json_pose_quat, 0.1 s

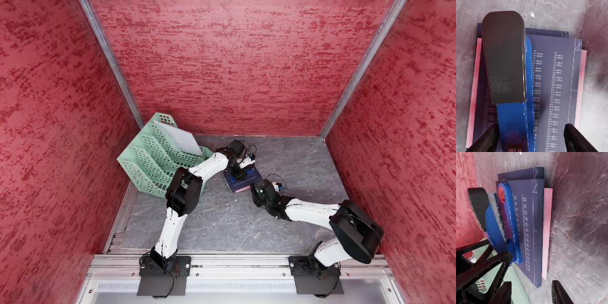R 319 -74 77, 71 30 -63, -58 -25 -77, 36. L 411 -16 69, 20 -38 -90, -87 -49 2, 60. Camera -120 64 894, 64 -1 -77, 0 -100 1
{"right": {"position": [0.319, -0.074, 0.077], "rotation": [0.356, -0.754, 0.497, -0.239], "gripper": 0.036}, "left": {"position": [0.411, -0.016, 0.069], "rotation": [0.119, 0.844, -0.489, 0.187], "gripper": 0.060}}

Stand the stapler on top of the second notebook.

{"right": {"rotation": [0.356, -0.754, 0.498, -0.239]}, "left": {"position": [0.401, 0.004, 0.129], "rotation": [0.118, 0.843, -0.485, 0.199]}}
